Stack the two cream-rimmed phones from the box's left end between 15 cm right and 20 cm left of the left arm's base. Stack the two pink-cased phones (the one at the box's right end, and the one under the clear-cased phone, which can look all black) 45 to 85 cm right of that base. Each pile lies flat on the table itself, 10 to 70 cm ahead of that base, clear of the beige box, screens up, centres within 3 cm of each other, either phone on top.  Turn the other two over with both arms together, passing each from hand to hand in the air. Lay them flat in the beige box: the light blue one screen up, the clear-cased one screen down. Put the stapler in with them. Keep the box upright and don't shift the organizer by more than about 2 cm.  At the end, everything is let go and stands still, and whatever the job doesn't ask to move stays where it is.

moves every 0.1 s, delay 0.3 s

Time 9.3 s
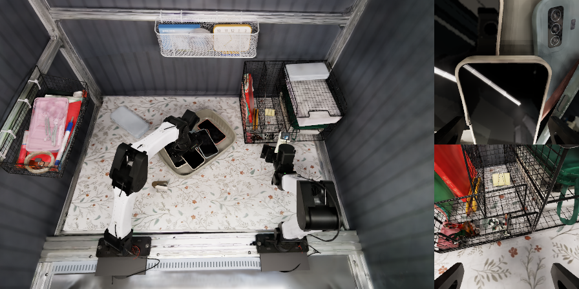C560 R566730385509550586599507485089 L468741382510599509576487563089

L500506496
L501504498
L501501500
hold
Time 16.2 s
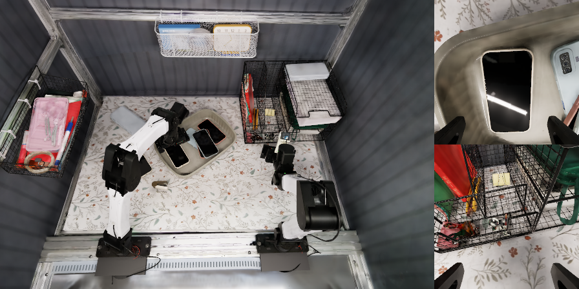C560 R566730385509550586599507485089 L450733385491599511587502550088

L500504504502498500500
L499504502
L498504501
L498504500
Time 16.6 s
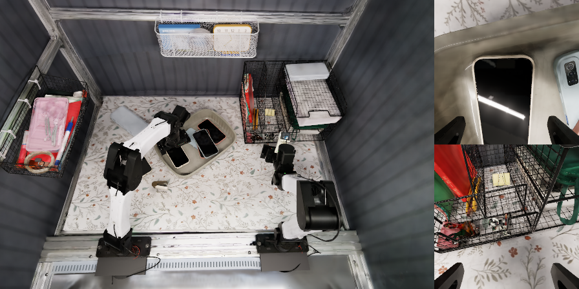C560 R566730385509550586599507485089 L450737387490599514586501551088

L498503500
L499502500
hold
hold
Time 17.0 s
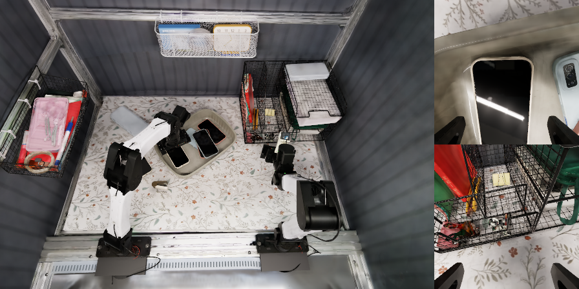C560 R566730385509550586599507485089 L450738387490598514585501552088

hold
hold
hold
hold
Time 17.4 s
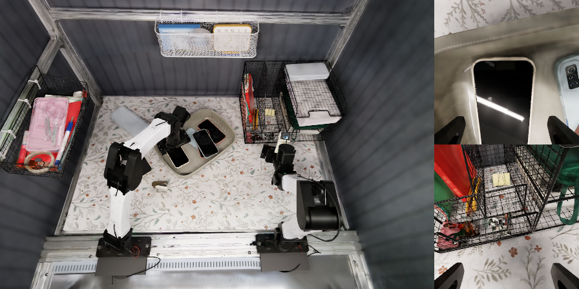C560 R566730385509550586599507485089 L450738387490598514585501553088

L497507503
L494515506500499499500
L494516505
L496514503
L500509502
L503507502
L503508501
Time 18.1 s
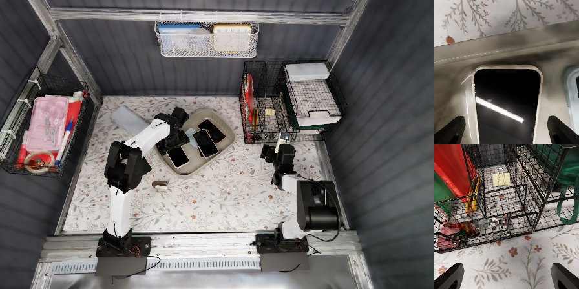C560 R566730385509550586599507485089 L448742388489599513584502554088

L503510499
L502509499
L502508499
L503505500
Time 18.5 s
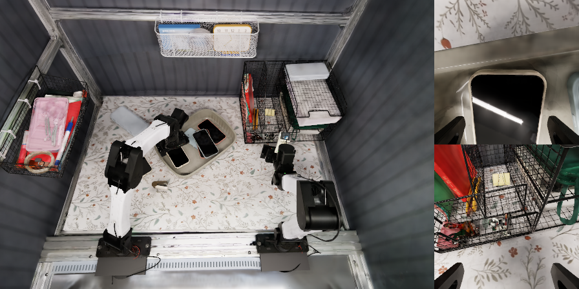C560 R566730385509550586599507485089 L448744389490598514584501555088

L503503500
L502502500
L502501499
L502501499
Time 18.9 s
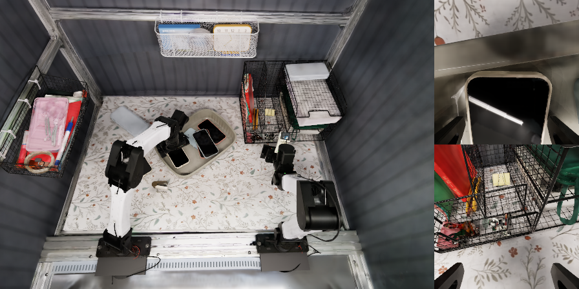C560 R566730385509550586599507485089 L448746389490598514584501555088

L502501499
L502501499
L502501499
L502501499
hold
R496491500499499500500 L501500499500500500460
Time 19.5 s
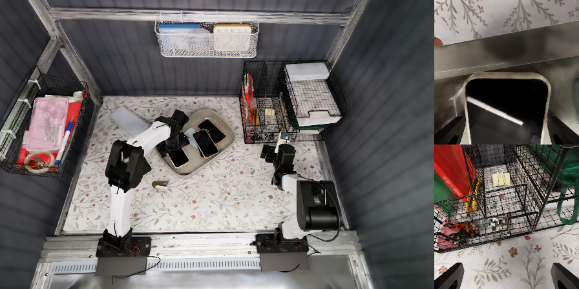C560 R566730385509550586599507485089 L448747389490598515584501554088

R491483501498498499500 L500500499500500500460
R470476503492493498500 L500500500500500500460
R449471507488488496500 L500500500500500500460
R431480506481485494500 L500493500500500500460
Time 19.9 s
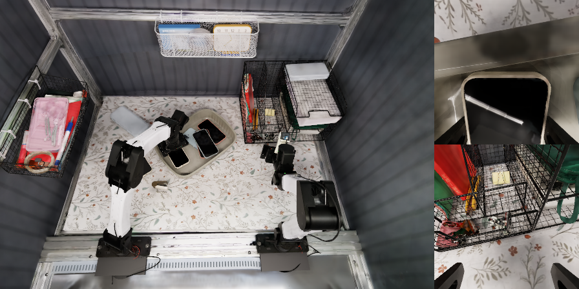C560 R566731384509551585599507485089 L448747389490598514584501554075

R427495500475484492500 L500487500
R428508494470485490500 L504472498
R431518491467485488500 L508458497
R433518489467485488500 L506433498
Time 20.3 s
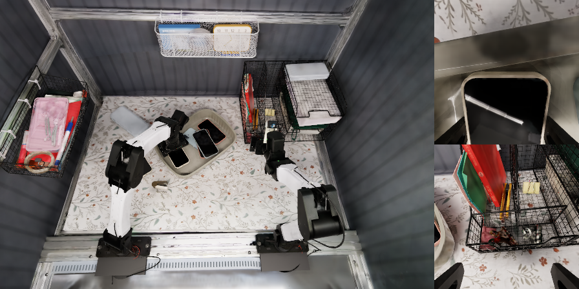C560 R547718390497556582600504501089 L448747389490598514584501554075

R434514488468485488500 L504415496
R439511487470486488500 L474424487502497500490
R443511485471486489500 L446438478500495500490
R447517483471486489500 L422458470499495501490
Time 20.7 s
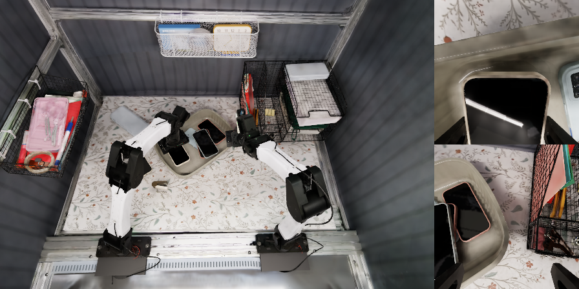C560 R521717393487576564598499521089 L450738389490599513585502553075

R449522482470486488500 L410469474500495501490
R461536480471488488500 L414480478502497500490
R474548476472490487500 L425485484505500499490
R494549472476493488500 L446503492507502499490
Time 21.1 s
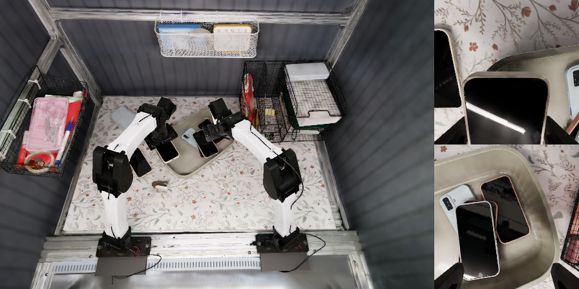C560 R498716396485588545593497536089 L434725383489599510582503558075

R503540476482495490500 L461518498508503499490
R507523480488497493500 L481530505508504500490
R503509487493498496500 L495534512509504499490
R501505491496498498500 L501521518511503499490
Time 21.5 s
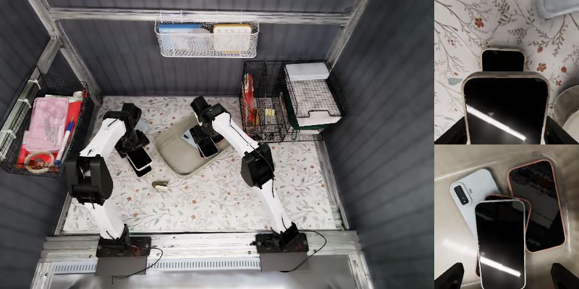C560 R488728395490596525590498544089 L408729375488599504578507563075

R500506492496498498500 L501512520510501500490
R500507492496498498500 L500504518509501500490
R500507492496498498500 L500501514507500500490
R500507493497498498500 L499500510505500500490
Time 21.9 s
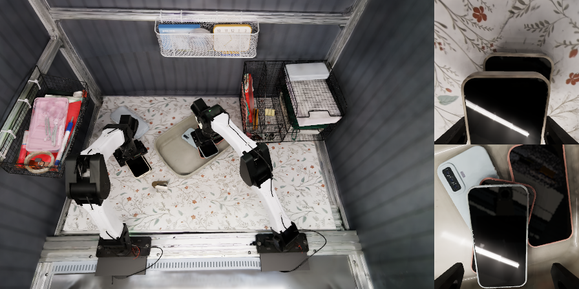C560 R489730393493598520589497545089 L406741373489599506580505560075

R500506495498498498500 L500500508504500500490
R499503496 L500498507504500500490
R500502498 L501497506503500500490
L500497505
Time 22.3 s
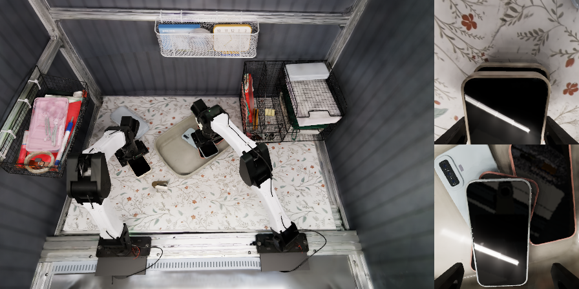C560 R489731392494598518589497546089 L406744375489599509580503560075

L500497504
L500497504
L500497504
L500497503
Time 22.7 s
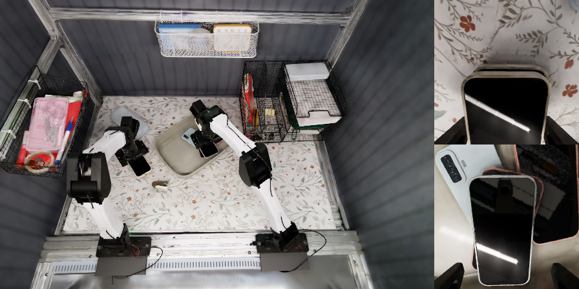C560 R489731391494598517588497547089 L406744375489599510580503560075

L500497503
L500497502
L500497501
L500497501
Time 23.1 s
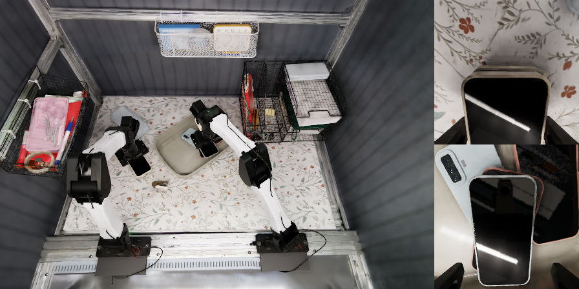C560 R489732391494598517588497547089 L406744376489599511580502560075

L500497501
L500497501
L500497501
L500497501
L500497501
L500497501
L500497502
L500497502
L500497502
L500497502
L500497502
L500497502
L499498502
L500498502
R497507501 L500498501501500500514
R494515501499499500500 L500498499500500500514
R494516501 L499492499500500500513
R495514500 L500487499
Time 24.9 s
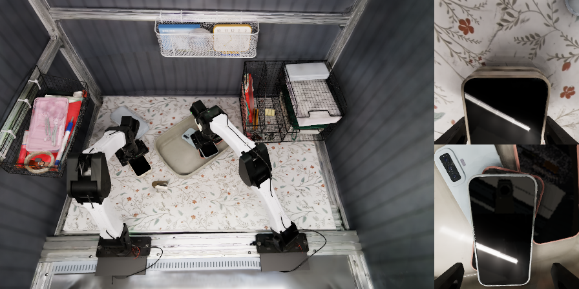C560 R489732391494598517588497547089 L406744376489599511580502560075

R496509500 L500476497
R496505500 L501467495
R496505500 L500457492496500500500
R496504501 L500453490496500500500
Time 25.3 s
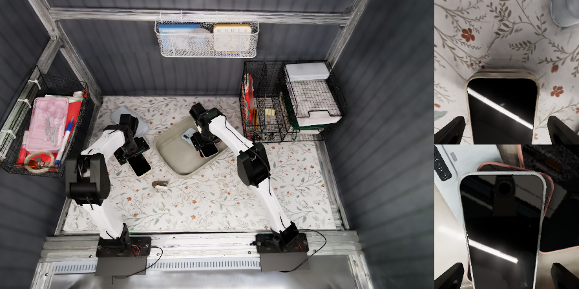C560 R489737391495599515588497547089 L406740378489598514580500560088

R496502501 L500463486494500500500
R496501502 L500476484493500500500
R496500501 L500494483491500500500
R496498500 L501505484491500500500
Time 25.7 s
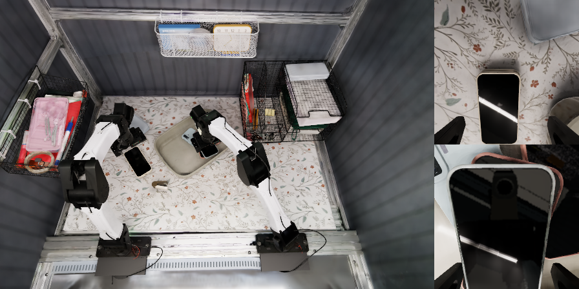C560 R489740391496599515588497547089 L405724381489598519580497560088

R497497500 L501508487493500500500
R497497500 L501509491494500500500
R497497500 L500508493495500500500
R496497500 L501508494496500500500
